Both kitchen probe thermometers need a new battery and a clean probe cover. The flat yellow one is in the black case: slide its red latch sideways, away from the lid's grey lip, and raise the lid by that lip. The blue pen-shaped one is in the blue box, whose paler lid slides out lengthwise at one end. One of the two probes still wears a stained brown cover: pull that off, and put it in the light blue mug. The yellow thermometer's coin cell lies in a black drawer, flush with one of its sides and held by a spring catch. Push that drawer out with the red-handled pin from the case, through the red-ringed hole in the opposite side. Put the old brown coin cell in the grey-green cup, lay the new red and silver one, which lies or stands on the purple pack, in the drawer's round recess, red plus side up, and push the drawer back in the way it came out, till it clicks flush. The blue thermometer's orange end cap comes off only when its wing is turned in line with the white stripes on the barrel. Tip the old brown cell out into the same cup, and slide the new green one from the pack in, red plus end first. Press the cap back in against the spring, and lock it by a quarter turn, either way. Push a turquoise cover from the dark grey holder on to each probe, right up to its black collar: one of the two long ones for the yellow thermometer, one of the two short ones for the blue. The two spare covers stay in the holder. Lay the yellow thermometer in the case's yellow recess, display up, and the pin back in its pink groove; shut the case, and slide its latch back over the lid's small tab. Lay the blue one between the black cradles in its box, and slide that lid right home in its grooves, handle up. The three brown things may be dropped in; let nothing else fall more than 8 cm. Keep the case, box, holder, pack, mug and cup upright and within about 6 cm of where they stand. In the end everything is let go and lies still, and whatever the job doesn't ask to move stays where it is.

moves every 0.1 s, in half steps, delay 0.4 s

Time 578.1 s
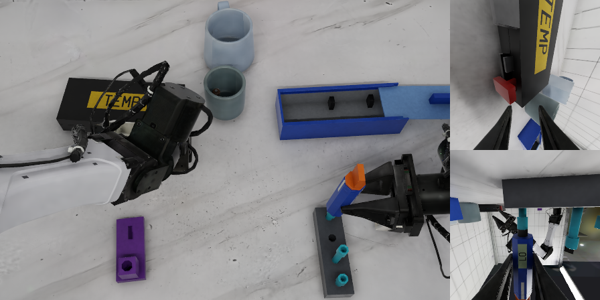C562 R541651309402519503496496400028 L483668348501572570505430571040

R498456501
R498456501
R497460499
R497456499
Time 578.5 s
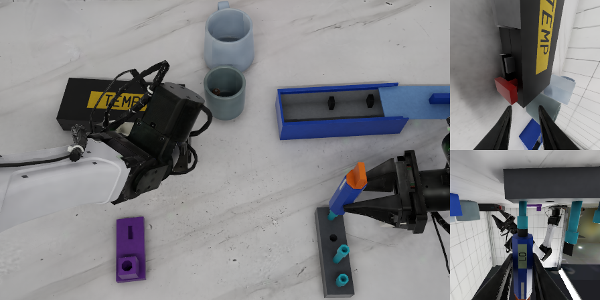C562 R541649309403522502497497400028 L483668348501572569506431572040

R497456499
R496456502
R496456500
R497462499
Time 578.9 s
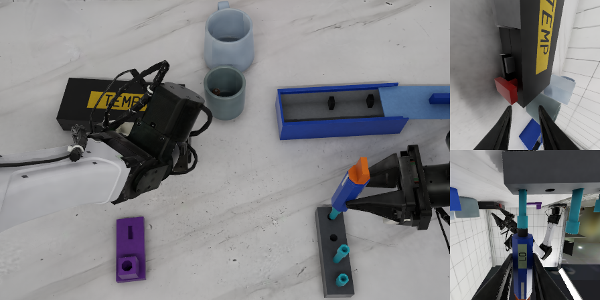C562 R541645309403523502498497400028 L483668348501572569506431572040

R497466499
R497472499
R497474499
R496476502507500501500
